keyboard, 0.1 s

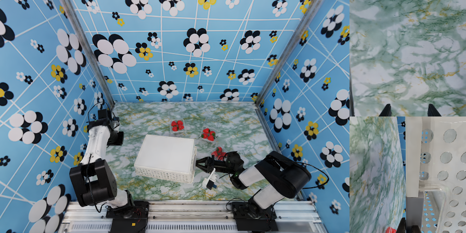R 104 758 309, -98 11 19, -10 -99 9, 6. L -321 733 417, -8 97 24, 100 7 4, 39. Camera 885, -1 77 63, 100 1 0

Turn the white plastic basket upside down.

R> f8 l1 x6
